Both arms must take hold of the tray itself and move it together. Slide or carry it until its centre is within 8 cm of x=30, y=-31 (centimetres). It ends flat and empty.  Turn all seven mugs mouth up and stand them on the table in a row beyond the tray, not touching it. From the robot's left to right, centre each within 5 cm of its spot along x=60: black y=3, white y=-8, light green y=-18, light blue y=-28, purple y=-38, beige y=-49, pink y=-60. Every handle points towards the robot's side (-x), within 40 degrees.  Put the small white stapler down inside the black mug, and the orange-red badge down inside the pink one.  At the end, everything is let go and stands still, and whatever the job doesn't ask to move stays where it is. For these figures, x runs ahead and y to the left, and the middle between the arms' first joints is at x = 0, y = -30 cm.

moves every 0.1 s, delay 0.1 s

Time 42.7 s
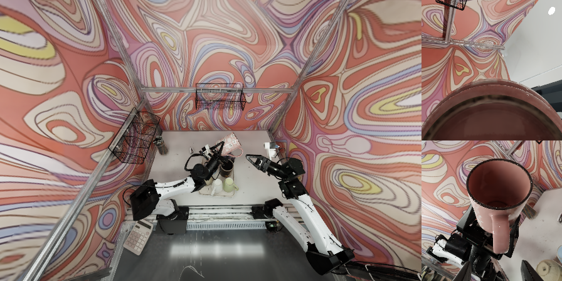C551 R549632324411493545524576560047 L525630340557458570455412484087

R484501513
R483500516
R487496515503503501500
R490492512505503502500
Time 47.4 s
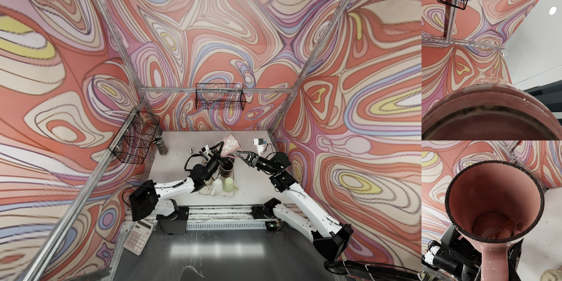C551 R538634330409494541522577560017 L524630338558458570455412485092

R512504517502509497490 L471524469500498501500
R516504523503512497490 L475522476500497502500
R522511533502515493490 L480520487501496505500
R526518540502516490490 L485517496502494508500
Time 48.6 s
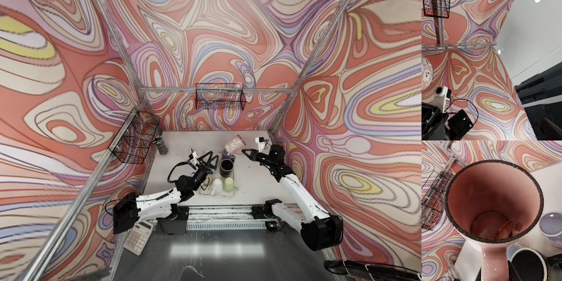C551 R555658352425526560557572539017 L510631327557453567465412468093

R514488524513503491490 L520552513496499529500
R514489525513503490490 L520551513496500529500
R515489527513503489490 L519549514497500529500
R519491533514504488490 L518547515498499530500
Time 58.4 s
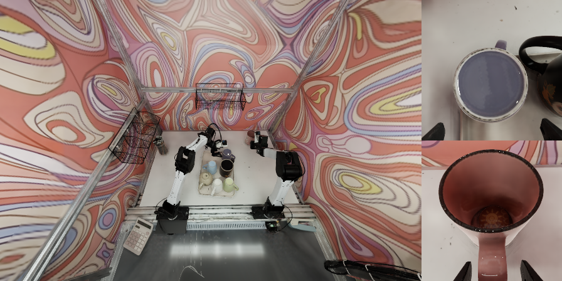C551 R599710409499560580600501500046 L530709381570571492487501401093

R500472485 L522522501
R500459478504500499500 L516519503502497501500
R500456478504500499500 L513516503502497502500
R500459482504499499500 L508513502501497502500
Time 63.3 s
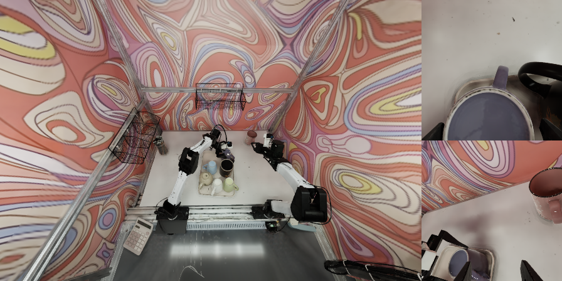C551 R583675378463539584585551514046 L538709379570571491485502401092

L500518501
L500518501
L500519500
L500516500
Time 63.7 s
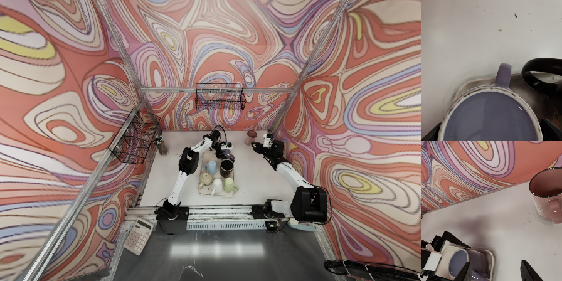C551 R583675378463539584585551514046 L539712379571570491485503401092

L499515499
L499513499
L499512499
L499511498
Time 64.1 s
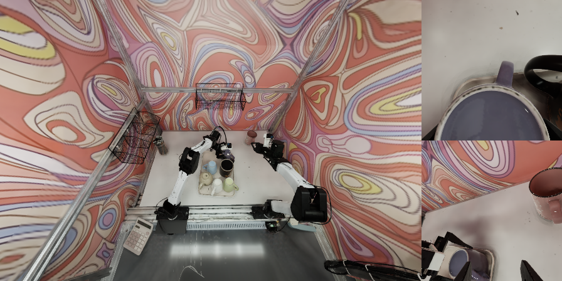C551 R583675378463539584585551514046 L539714380571570491485503401092

L499510498
L499510498
L499510498
L499509498
L499506498
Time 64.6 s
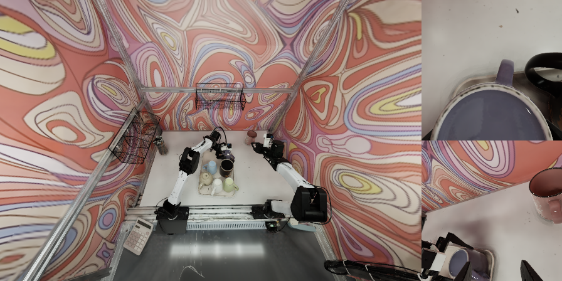C551 R583675378463539584585551514046 L539715380571570491485503401092

L500502499
L500499500500500500460
L500499501500500500460
L500499500500500500460
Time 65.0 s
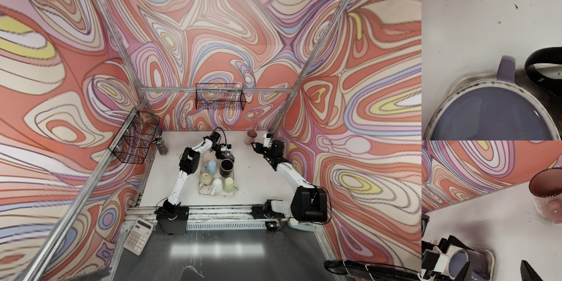C551 R583675378463539584585551514046 L538717379570571490484502401083

L500498500500500500460
L500499500500500500460
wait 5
R497497496499499503500 L500494500
R494494493499498506500 L500490500
R488487485497496512500 L501475500501500499490
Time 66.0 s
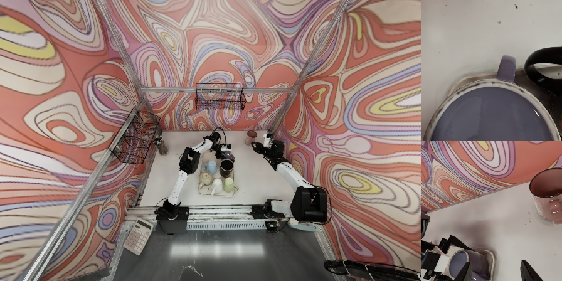C551 R583675378462539584585551514046 L538717379570571490484502401083

R483480478496494517500 L502460501502500498490
R484481478496495515500 L503459502503500497490
R483482477495494516500 L506447504509500492490
R481486476492493517500 L508438505513499488490
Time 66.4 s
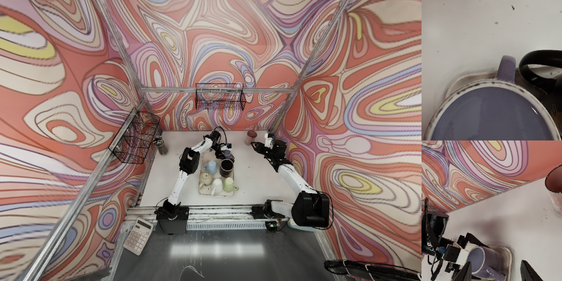C551 R580670375455535582578561517046 L537715378568572489484499401083

R482488476492493517500 L509431505514499486490
R481484474491493518500 L512417506519499482490
R485489480493494513500 L512426508517500483490
R484488478492493514500 L512425505518500481490
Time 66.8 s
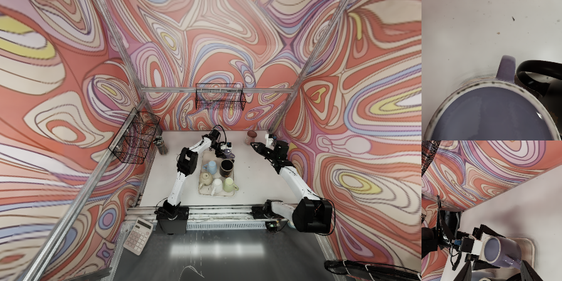C551 R575664369445530578565574517046 L537707378572570495486507401083

R485490479492494513500 L513430504517501481490
R482487475490492515500 L511425498518501479490
R486489480492494511500 L512429499516502481490
R484488479491493512500 L511420498519502479490
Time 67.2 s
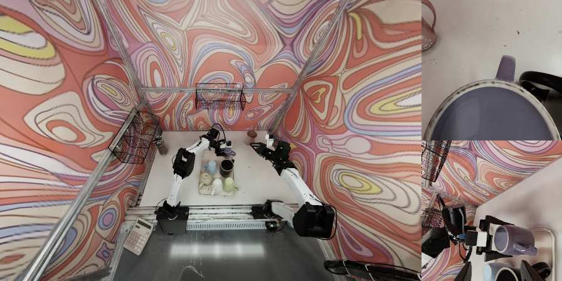C551 R572661365438527574556582516046 L538700378576565501488516402083

R488494483493495509500 L512427500517503481490
R488494482492494509500 L510429497516503481490
R484490479491493511500 L508423493518504479490
R481487474489491514500 L506417488521504477490
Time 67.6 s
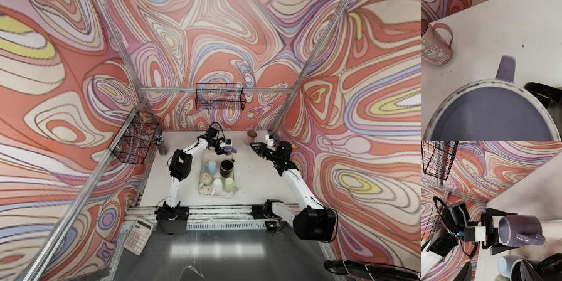C551 R569657361432524569546588514046 L538691378581558508490526404083

R483489478491492511500 L506422490519504480490
R488494483493494507500 L508428495517504482490
R488495485493494506500 L508430496517504482490
R485492480490492509500 L503429488518504481490
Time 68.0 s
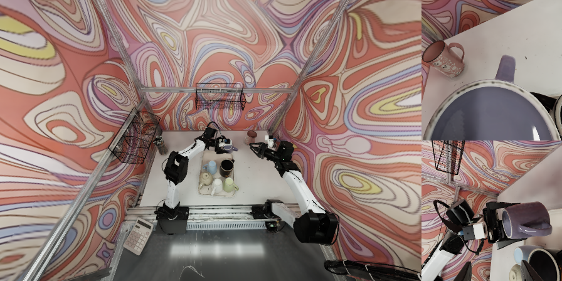C551 R566653357427521565537592511046 L538682376586550511492535407083

R481487475488490512500 L500421480521504479490
R484489478491492509500 L501422483520504480490
R488495483493494506500 L504426490519504482490
R488496483492494506500 L504428490519504482490
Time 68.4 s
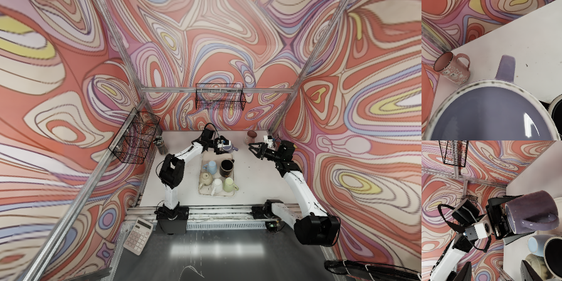C551 R563649353421518559527596507046 L537675372590542515495542410083

R485493479489492508500 L499430481520505481490
R481487474487490510500 L494425472522505479490
R485489478490492508500 L496426477521505481490
R490495484493494505500 L500430485519505483490
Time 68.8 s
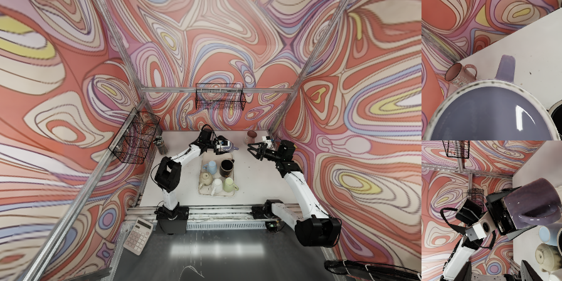C551 R559646349416516553520598501046 L535669368593534516497549413083

R490497484491494505500 L500430485520505482490
R486493480489492507500 L495432476521505482490
R482488475486489509500 L489427466524505480490
R486491478489491507500 L491428470522505481490
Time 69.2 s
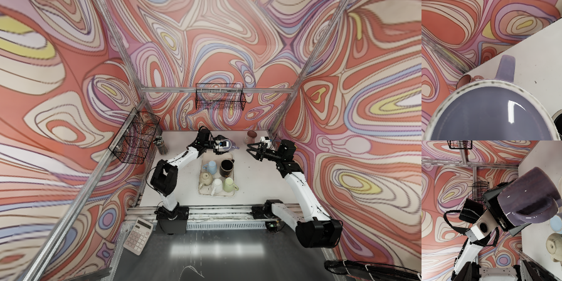C551 R556643346413514547514599496046 L534663364595526517500556417083

R486491477488491507500 L491424469524505480490
R485491476487491507500 L490427467525505480490
R483488473485489508500 L485433459525506480490
R483486473485489508500 L483432456525506480490
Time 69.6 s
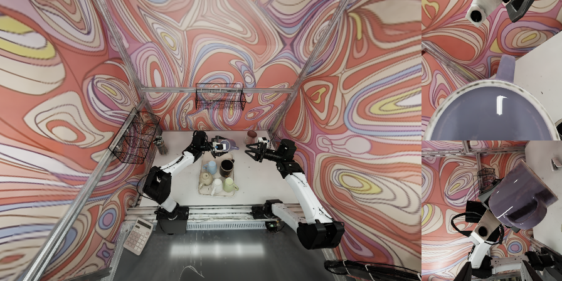C551 R552639341408511539507599488046 L531654357598514517504565424083

R488492480488492505500 L488437466523505482490
R492497485490494503500 L492443475520504485490
R492497485490494503500 L491449476519503486490
R490496483489493503500 L489455472517503487490
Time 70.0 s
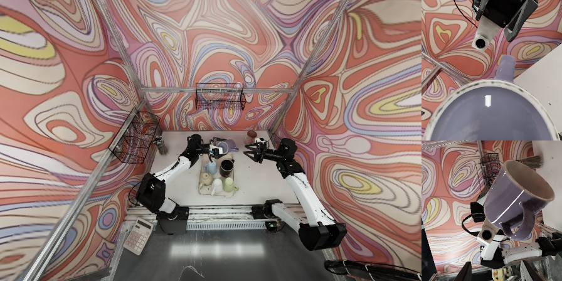C551 R549635337405509531502598480046 L528646349599503514508573432083

R488494481489492504500 L487454469517503486490
R490495483490492503500 L487451470518503486490
R492497485490494503500 L488452473518502486490
R493497487492495502500 L489456476516502488490
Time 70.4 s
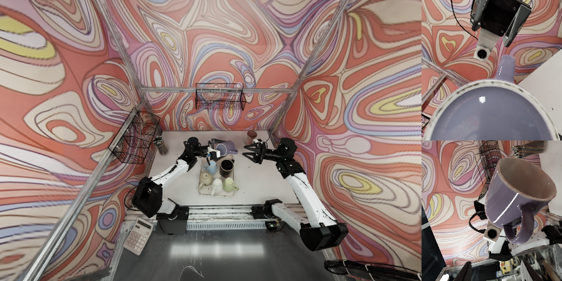C551 R547632334403507525500596473046 L526643344599497512510576436083

R494499489494496501500 L491461481514501489490
R494498489495496501500 L492463483513501490490
R494497489495495501500 L492465484512500490490
R493497488494495502500 L492466483512500491490
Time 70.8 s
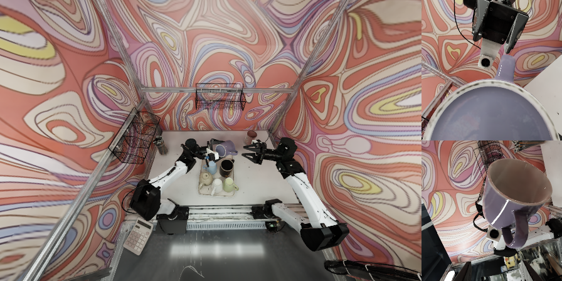C551 R545631332403506522499595468046 L525640341599494510511579439083

R493497488493495502500 L491465483512500490490
R495499490494496501500 L492465484512500491490
R496500492496497500500 L493467486511500491490
R497500494 L494469487510500492490
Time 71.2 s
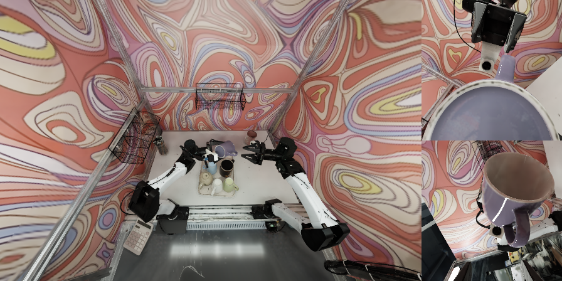C551 R544629330402505518499593464046 L524639340599492509512580441083

R498502494 L494469488510500492490
R498505495497498500500 L494470488509500492490
R498505496497498500500 L494470488509500492490
R498505496497499500500 L495472490509500492490
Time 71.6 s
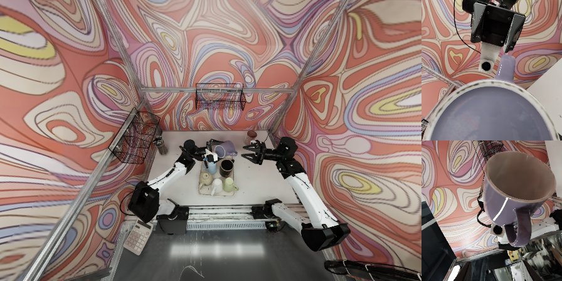C551 R544628329402505518498594465046 L524638339599491508512580441083

R499505497 L497479493507499494490
R500506498 L499489497505499496490
R500506499 L500496501
R500505501 L500500503
